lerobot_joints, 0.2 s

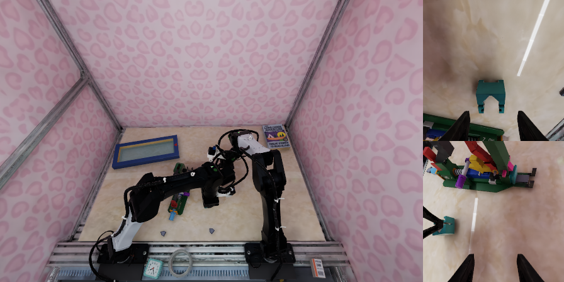R joints 14 125 99 -68 -44 -75, 361 -93 88, -24 66 -71, 96 5 -27, 48. L joints -61 128 106 -73 -2 20, 209 -51 58, -2 10 -99, -98 -17 1, 55. Camera -114 -80 884, 64 1 -77, 0 -100 -2
{"right_j1.pos": 14.0, "right_j2.pos": 125.0, "right_j3.pos": 98.5, "right_j4.pos": -68.5, "right_j5.pos": -43.9, "right_j6.pos": -75.2, "right_grip.pos": 51, "left_j1.pos": -60.7, "left_j2.pos": 127.7, "left_j3.pos": 106.4, "left_j4.pos": -73.2, "left_j5.pos": -2.1, "left_j6.pos": 19.5, "left_grip.pos": 58}

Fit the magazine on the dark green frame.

{"right_j1.pos": 14.0, "right_j2.pos": 125.0, "right_j3.pos": 98.5, "right_j4.pos": -68.5, "right_j5.pos": -43.9, "right_j6.pos": -75.2, "right_grip.pos": 52, "left_j1.pos": -60.2, "left_j2.pos": 128.4, "left_j3.pos": 104.0, "left_j4.pos": -69.6, "left_j5.pos": -1.7, "left_j6.pos": 19.6, "left_grip.pos": 58}
